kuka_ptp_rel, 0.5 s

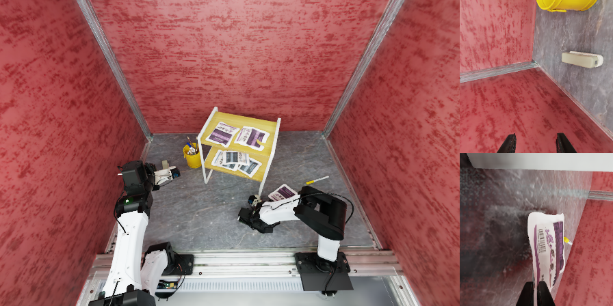R joints 63 108 49 -47 57 18, 234 -165 41, 68 -53 -50, 41 -29 86, 2. L joints 12 49 44 -24 0 90, 302 368 246, 85 18 -49, -48 -10 -87, 32. Camera -128 53 863, 64 0 -77, -1 -100 -1

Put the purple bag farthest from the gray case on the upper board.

R: PTP_REL {A1 0.98, A2 -2.14, A3 2.29, A4 -5.91, A5 -0.22, A6 1.82}
R: GRIP(0.0)
L: GRIP(32.3)
